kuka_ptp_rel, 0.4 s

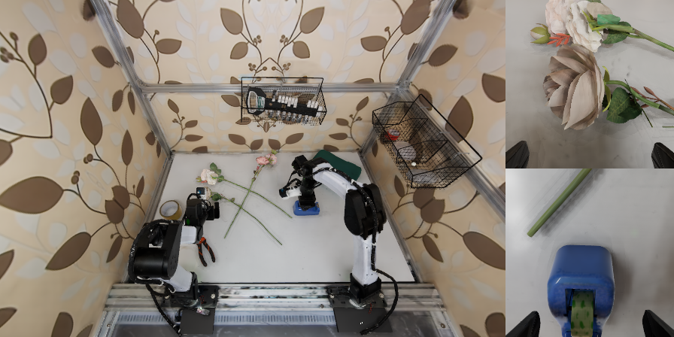R joints 22 121 98 -67 0 -69, 370 -155 69, -1 0 -100, 100 3 -1, 78. L joints -2 90 22 32 0 -2, 364 288 52, 82 -4 -57, -3 -100 3, 93. Camera -126 65 905, 64 1 -77, 0 -100 -1

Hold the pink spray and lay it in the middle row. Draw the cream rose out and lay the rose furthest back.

R: PTP_REL {A1 1.74, A2 7.37, A3 14.93, A4 -4.49, A5 -8.52, A6 27.92}
R: GRIP(79.2)
